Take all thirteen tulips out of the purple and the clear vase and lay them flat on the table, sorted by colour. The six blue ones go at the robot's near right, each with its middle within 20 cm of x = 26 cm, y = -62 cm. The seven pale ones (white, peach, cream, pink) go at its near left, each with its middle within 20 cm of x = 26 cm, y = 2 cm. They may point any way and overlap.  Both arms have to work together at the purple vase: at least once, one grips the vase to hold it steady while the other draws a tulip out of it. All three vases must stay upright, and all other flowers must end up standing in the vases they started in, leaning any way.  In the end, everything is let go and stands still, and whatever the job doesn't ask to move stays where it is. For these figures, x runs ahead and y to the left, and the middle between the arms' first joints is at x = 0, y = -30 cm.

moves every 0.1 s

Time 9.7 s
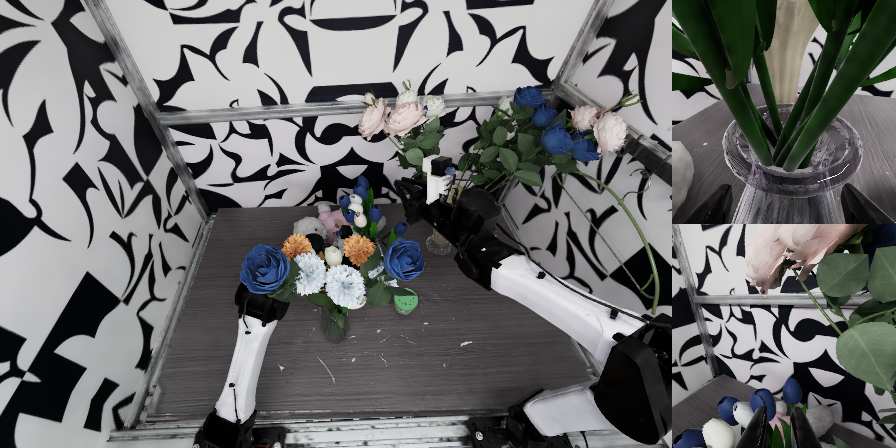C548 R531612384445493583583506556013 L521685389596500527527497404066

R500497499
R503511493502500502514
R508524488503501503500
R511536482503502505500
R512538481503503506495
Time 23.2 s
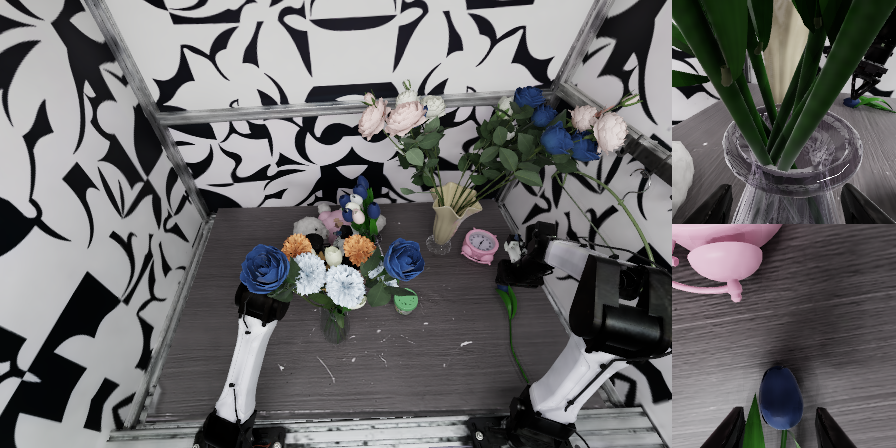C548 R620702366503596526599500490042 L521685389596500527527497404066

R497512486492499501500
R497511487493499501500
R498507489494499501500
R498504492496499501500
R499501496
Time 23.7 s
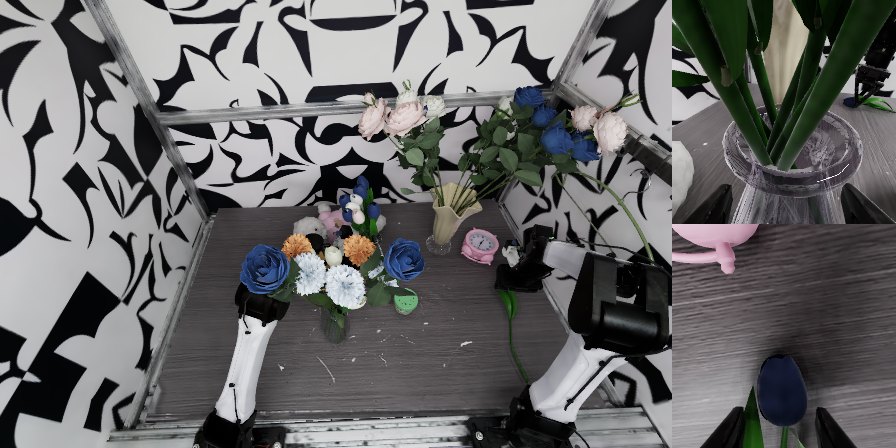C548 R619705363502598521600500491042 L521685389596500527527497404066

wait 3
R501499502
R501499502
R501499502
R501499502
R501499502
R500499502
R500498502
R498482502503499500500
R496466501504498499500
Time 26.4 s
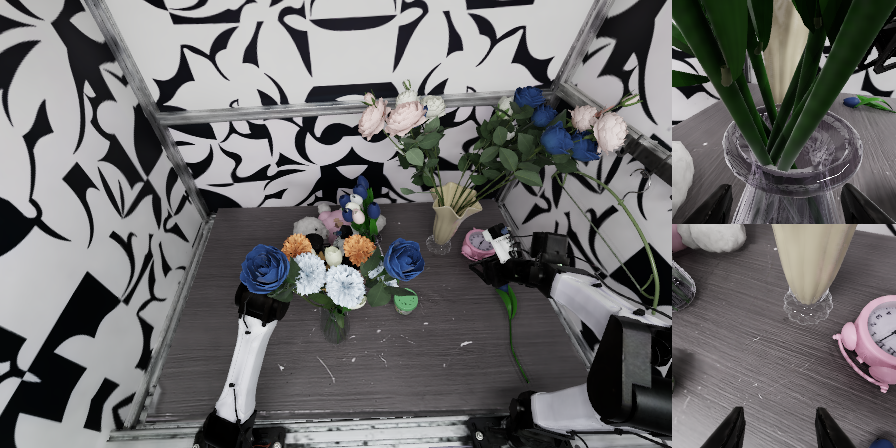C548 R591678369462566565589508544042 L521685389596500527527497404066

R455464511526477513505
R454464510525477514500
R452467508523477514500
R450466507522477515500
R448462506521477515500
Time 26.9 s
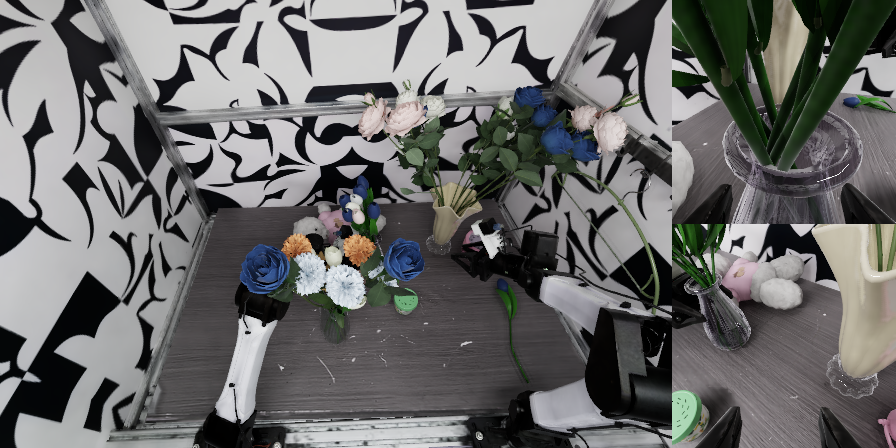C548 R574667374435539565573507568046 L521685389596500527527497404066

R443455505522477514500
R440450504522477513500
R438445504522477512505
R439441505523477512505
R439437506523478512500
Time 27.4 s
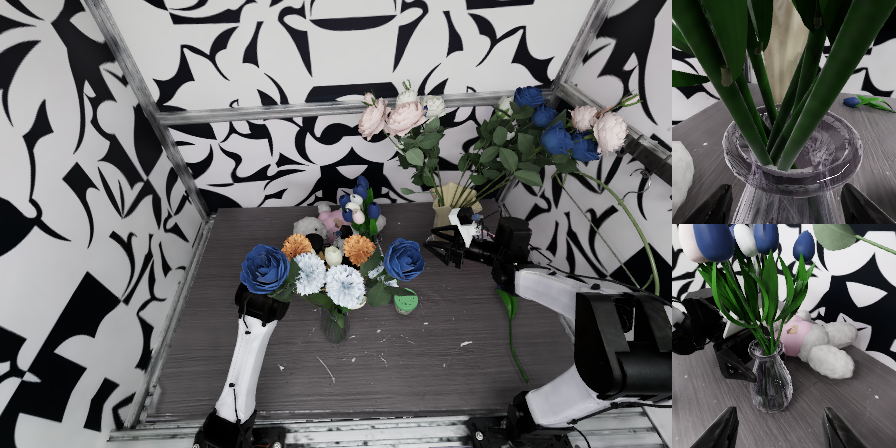C548 R551654377415515551551500586051 L521685389596500527527497404066

R439438504523479512500
R447445501519481511500
R455451499517484510500
R468461497513488508500
R474468496510491507500
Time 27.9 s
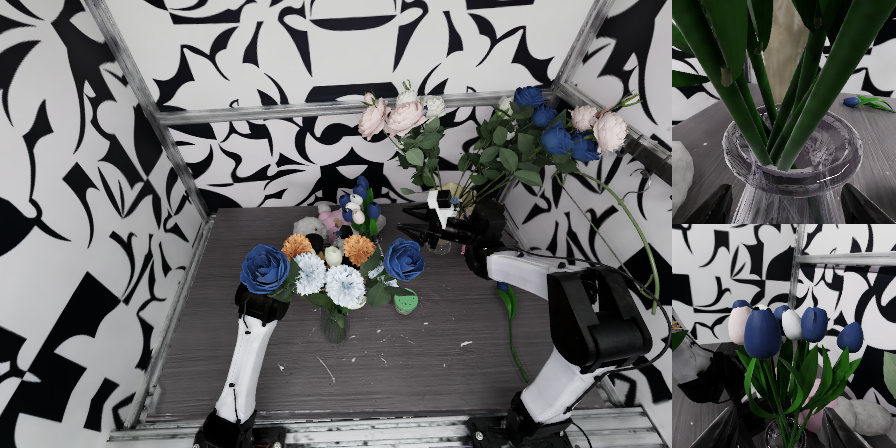C548 R533638379406497533533488593051 L521685389596500527527497404066

R484478495507494505500
R490484495505496503500
R494489495503497502500
R495490495502497502500
R495491495502498502500
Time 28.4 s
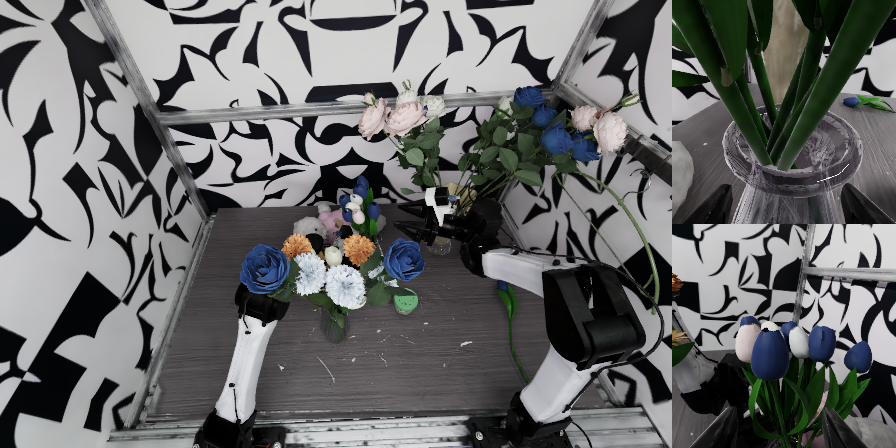C548 R531636378405494530531486594051 L521685389596500527527497404066

R495492496502498502500
R496493496
R497495497
R499497499
hold
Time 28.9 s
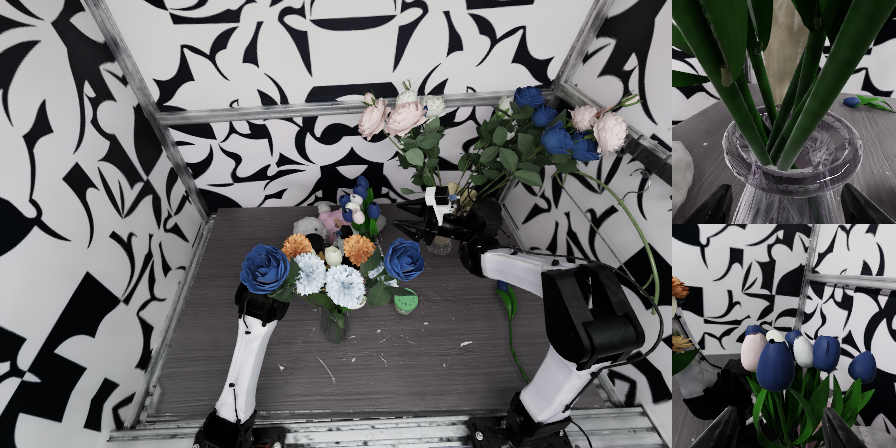C548 R530634377405492529530485594051 L521685389596500527527497404066

hold
hold
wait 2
R485501502501500499496
R470500505502500499500
R469501507
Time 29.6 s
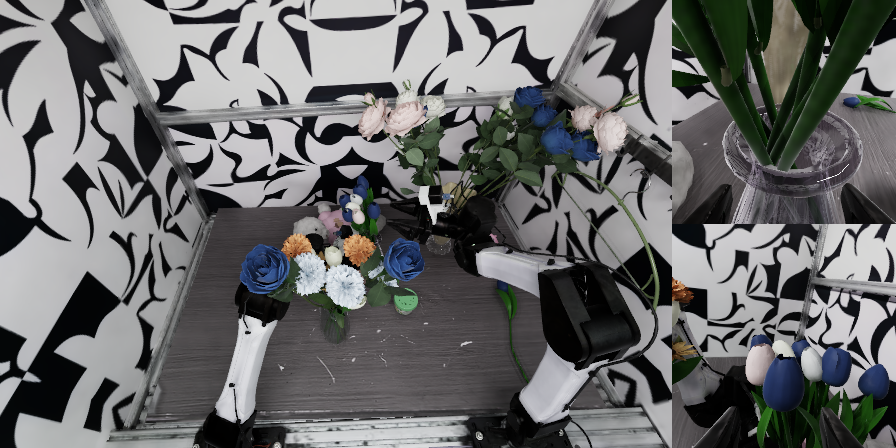C548 R524632376404491525526482595047 L521685389596500527527497404066

R470504512501503499494
R474505517500505498495
R480505517499505499494
R486505514499505499494
R493507510499504499494
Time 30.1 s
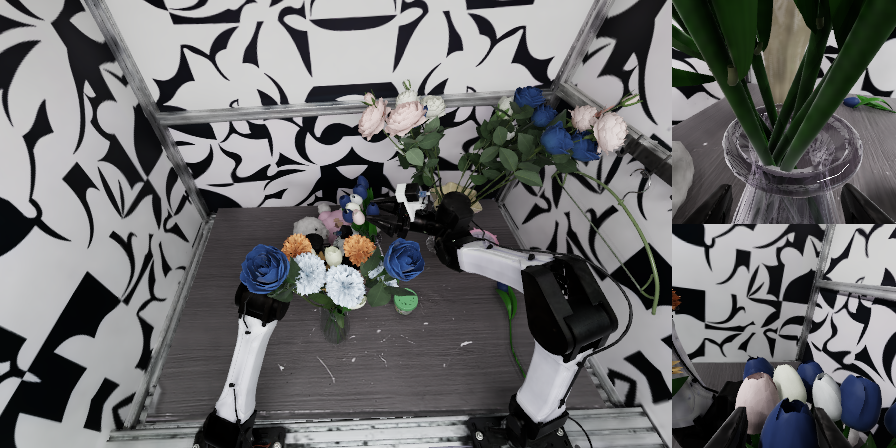C548 R513632379404491525526481595038 L521685389596500527527497404066

R498506509499504498494
R500505508499504499494
R501504507499503499494
R501504506499503499494
R501505505499502499494
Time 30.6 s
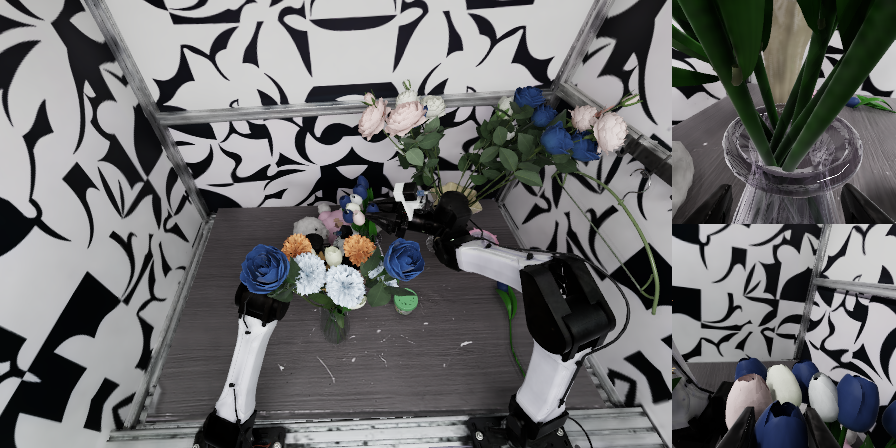C548 R513632380404491526527481594028 L521685389596500527527497404066

R501505505499502499494
R501505504499502499494
R501504504500502499495
R501505503500502499495
R500495500500502499507
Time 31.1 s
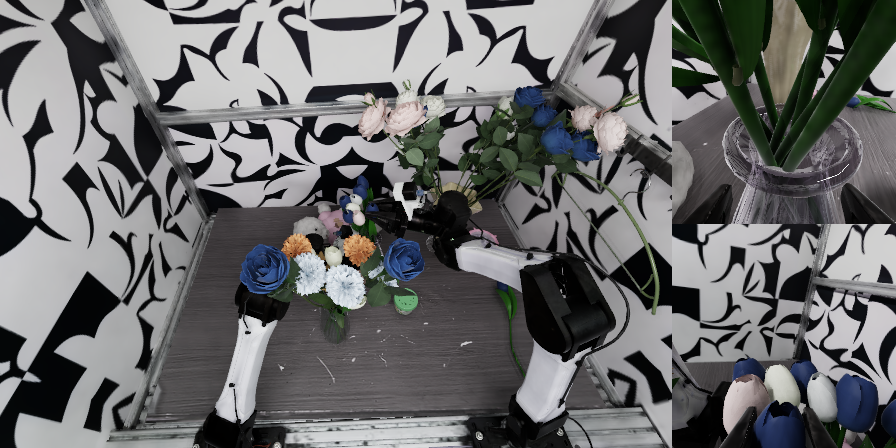C548 R513632380404491527528482594026 L521685389596500527527497404066

R500486498
R503471493500501501500
R506456487500500503500
R511435479501499506500
R514417473502498508500
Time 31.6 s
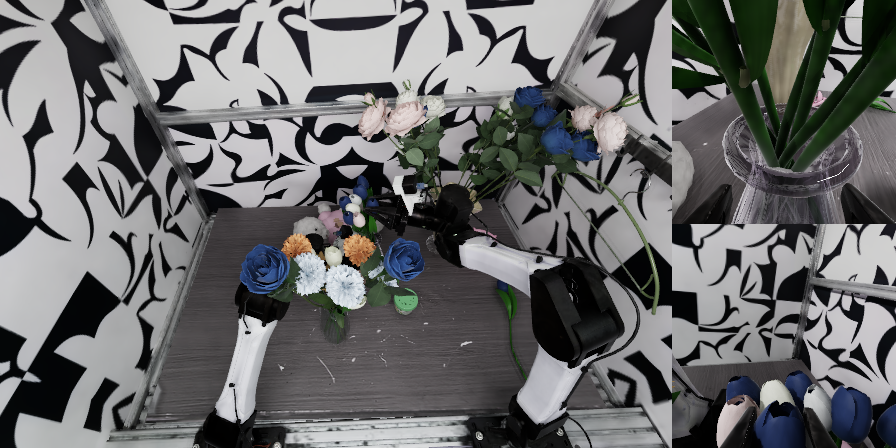C548 R513625379405492529530484594026 L521685389596500527527497404066

R511430475503497507500
R515431474502497507500
R518435475500497507500
R521436476499496507500
R521434473500496507500
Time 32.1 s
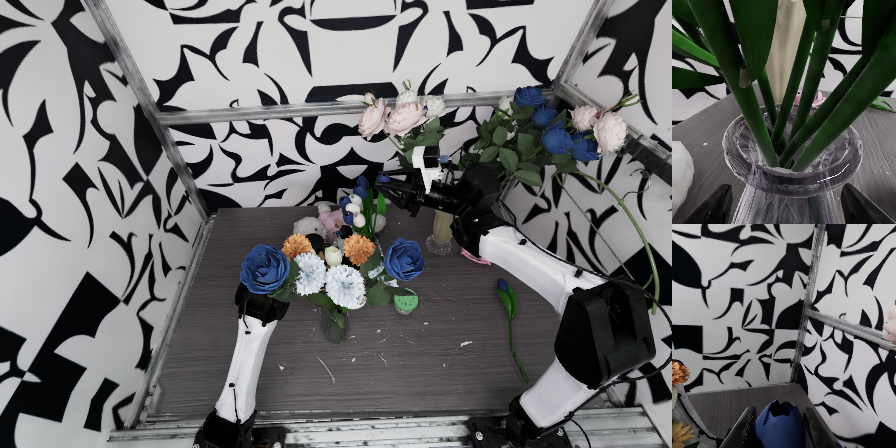C548 R518602375406484529531484594026 L521685389596500527527497404066

R518443473501495506500
R514455475500495505500
R510470479499495503500
R507480482499496502500
R505483484500497501500
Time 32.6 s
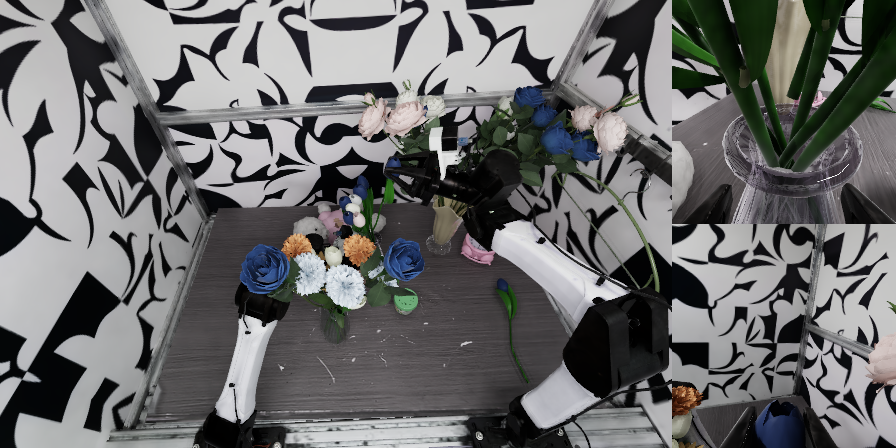C548 R521593373406481528530487594026 L521685389596500527527497404066

R505483483502497501500
R505482483502497501500
R505482483503497502500
R504483485503497502500
R503488490502498501500
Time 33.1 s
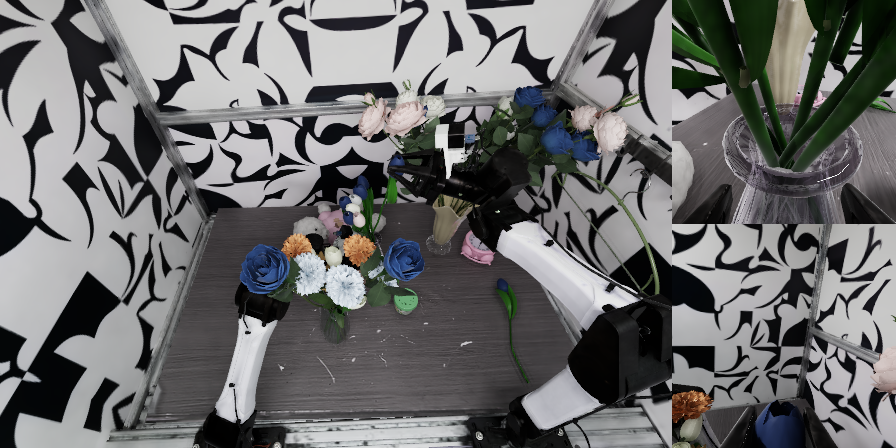C548 R522589369405480525528487595026 L521685389596500527527497404066

R502495496
hold
hold
hold
hold
R509512501496505496500
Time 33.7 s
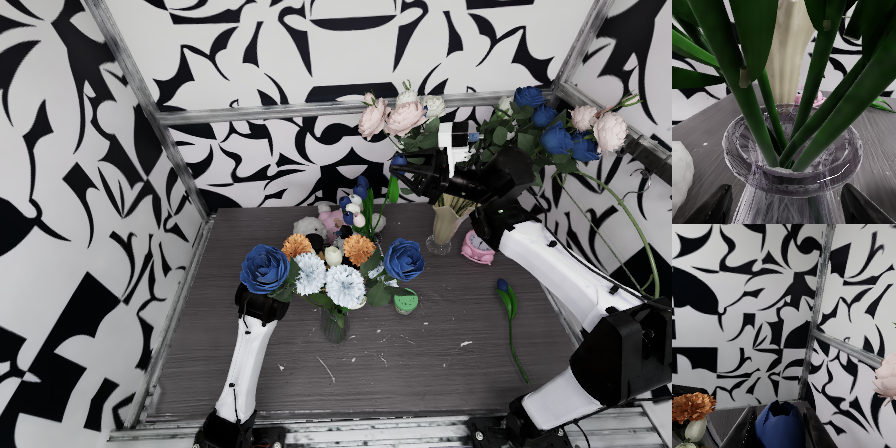C548 R522588368405479525528486595026 L521685389596500527527497404066

R519524501491509492500
R527536500487513489500
R530543501485516487500
R528550504484518487500
R528556508482519487500
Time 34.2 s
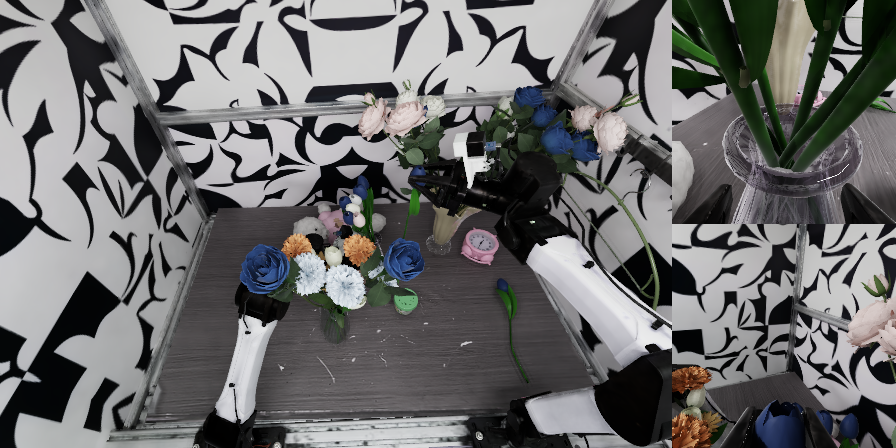C548 R533596366409493540541492591026 L521685389596500527527497404066

R529560509481520487500
R530560508482521487500
R531558506482521487500
R531556503483520487500
R532555503483520487500
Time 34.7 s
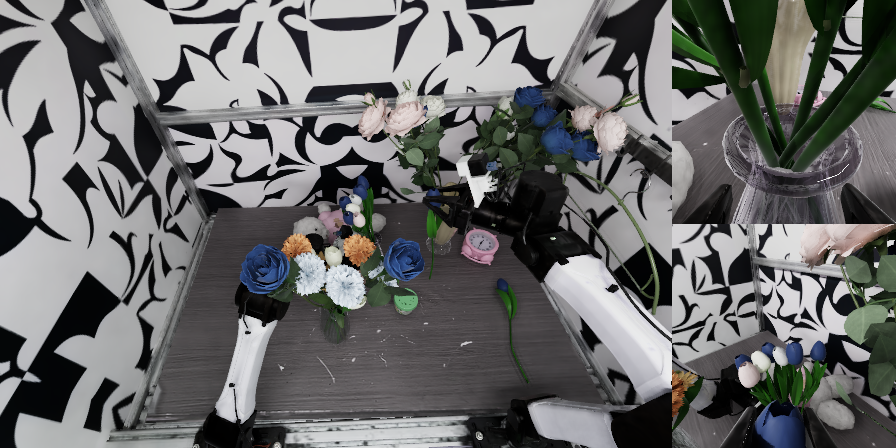C548 R544612368422514561561501579026 L521685389596500527527497404066

R533556501483519487500
R533556500483519487500
R534556498483518487500
R534555497483517487500
R534554496482516488500
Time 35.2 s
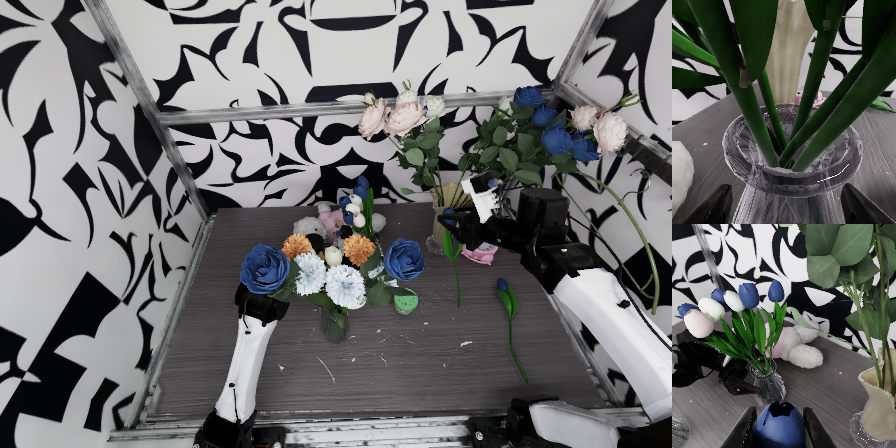C548 R557628368441535572578505562026 L521685389596500527527497404066

R534553495482515488500
R534553493482515488500
R534552491482514488500
R534551490481514489500
R534550490481513489500
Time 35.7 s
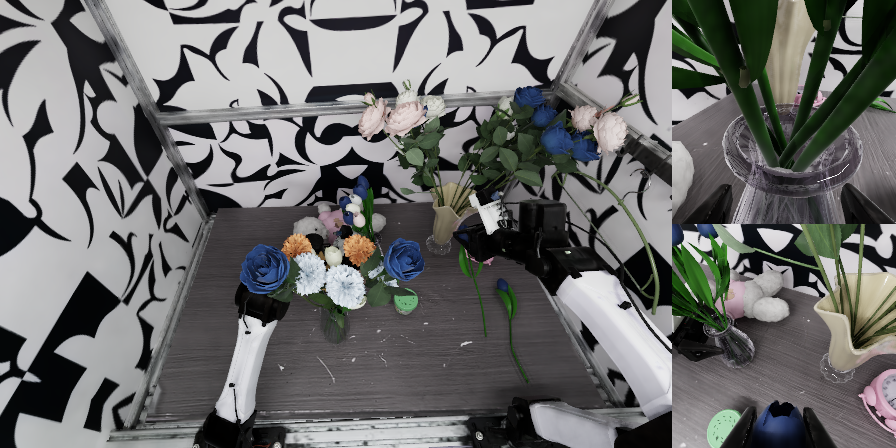C548 R570642367461555574589504544026 L521685389596500527527497404066

R533551489480512490500
R533554489479512490500
R533557489478511491500
R532557488477511491500
R532556487477510492500
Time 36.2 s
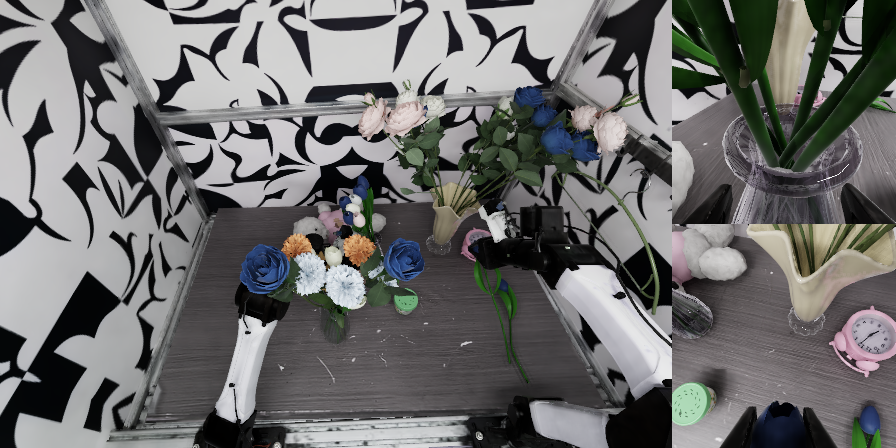C548 R583656365479572566596503528026 L521685389596500527527497404066

R531554487477510493500
R531553487478510494500
R530552487478509494500
R529551487479509495500
R528551487479509496500
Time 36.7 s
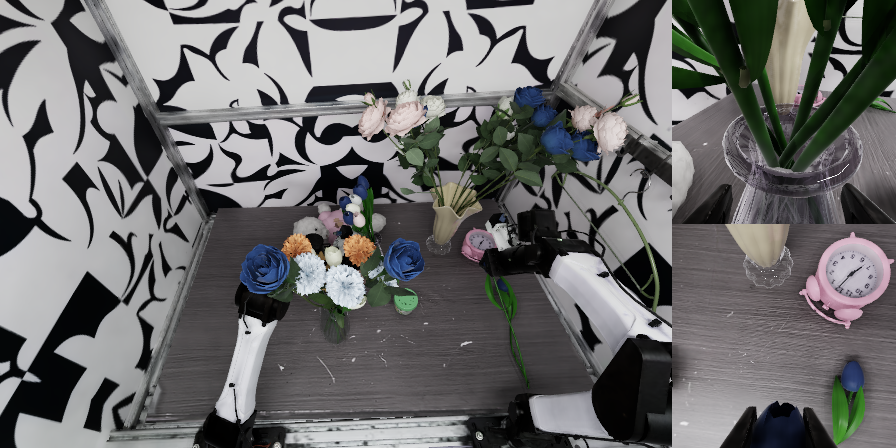C548 R595672363492586550599501514026 L521685389596500527527497404066

R527549488480508497500
R525549490481508498500
R524548491481508498500
R521547494483507499500
R518542496486506499500
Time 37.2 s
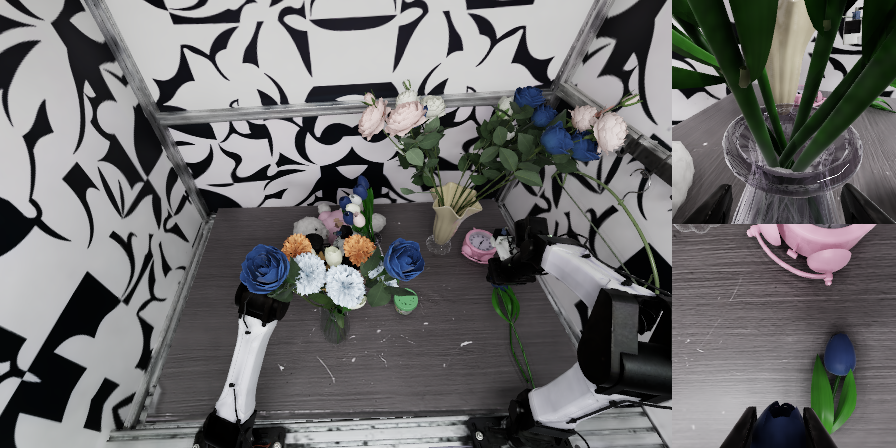C548 R605690361499595531600501502026 L521685389596500527527497404066

R513533496489504500500
R510528499492503500500
R508524501494502500500
R506524501494502500500
R505523500494502500500
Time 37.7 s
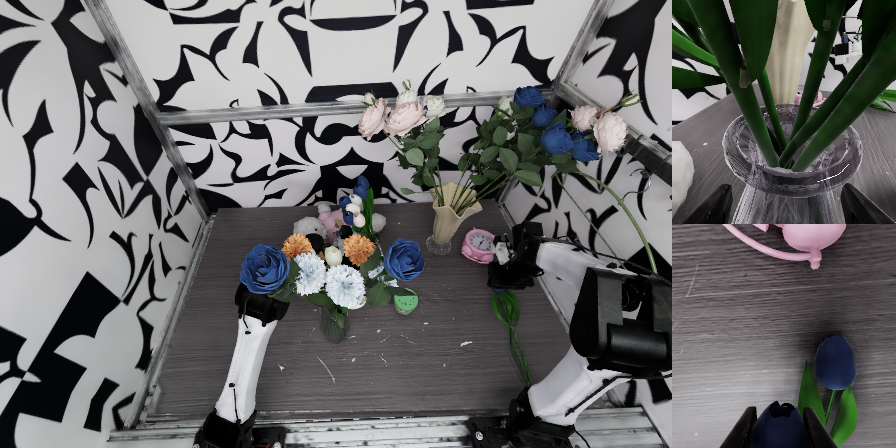C548 R609698362500597524600500498026 L521685389596500527527497404066

R504520499495501500500
R502515499496501500500
R501514499497500500500
R501515499497500500500
R501517500497500500500
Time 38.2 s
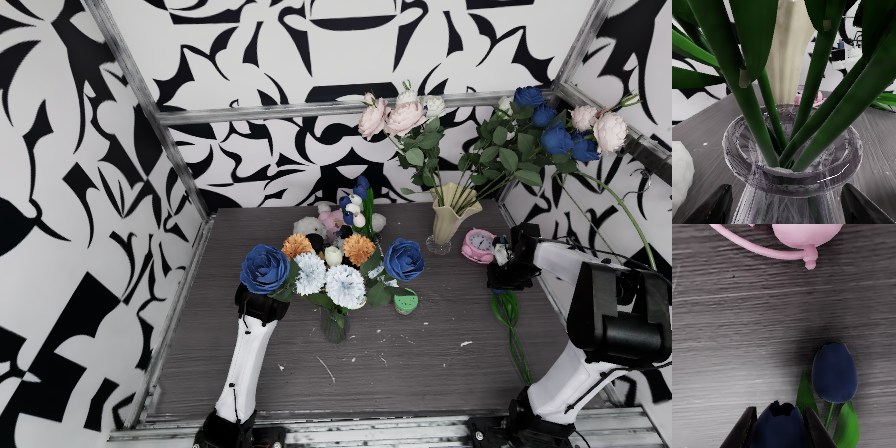C548 R610701363501597523600500497026 L521685389596500527527497404066

R500519500496500501500
R500517499496500501500
R500514498497500501517
R499510497497500501517
R499509496497500501511
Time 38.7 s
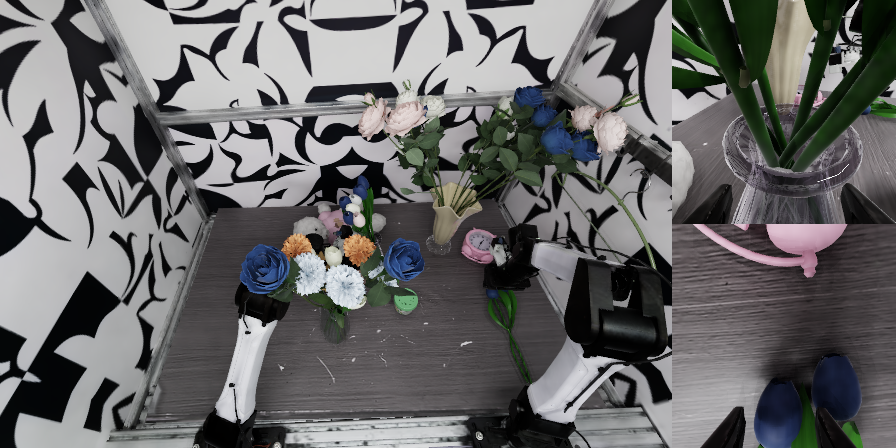C548 R610703364501597523600499497042 L521685389596500527527497404066

R498510494496500501500
R498510494496500501500
R498509494496500501500
R498507494497500501500
R499504495
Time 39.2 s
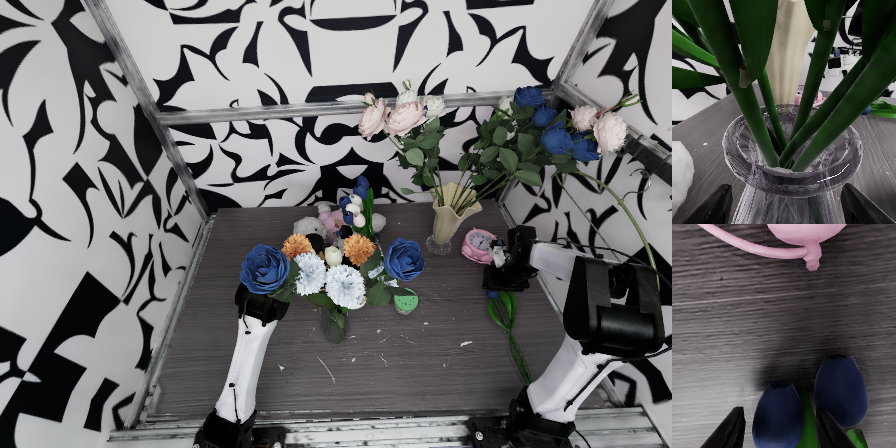C548 R610705364501598522600500497042 L521685389596500527527497404066

R499502496
R499502496
R499502496
R499502496
R499502497
R499502497
R500501498
